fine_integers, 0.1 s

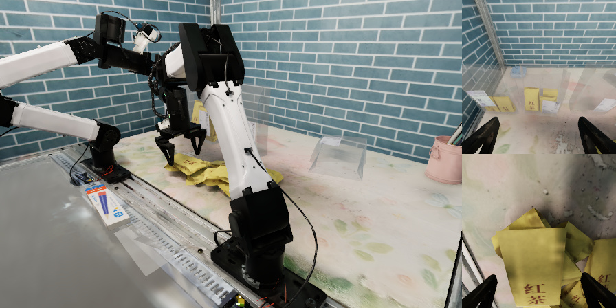R 151 98 63, 4 -4 -100, 100 -1 4, 92. L 235 301 291, 96 1 -27, 1 -100 0, 88. Camera -292 -502 377, 67 63 -39, 68 -73 0
15063,9844,6350,21942,21610,-7,9185,23465,30051,29146,-24983,-102,-18984,8823

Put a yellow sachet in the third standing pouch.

14779,9737,5838,21743,21852,-97,9164,23465,30051,29141,-24972,-109,-18966,8858
